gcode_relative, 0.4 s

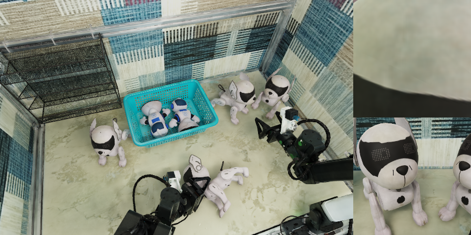R 373 -308 136, 100 4 -9, 3 -100 -6, 92. L 224 12 59, 32 -90 -30, 22 -23 95, 78. Camera 35 182 823, 54 -19 -82, -32 -95 1

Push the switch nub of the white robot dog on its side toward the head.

T2 G91 G1 X-15.3 Y26.4 Z2.1 A1.2 B-0.3 C1.1 S85.0
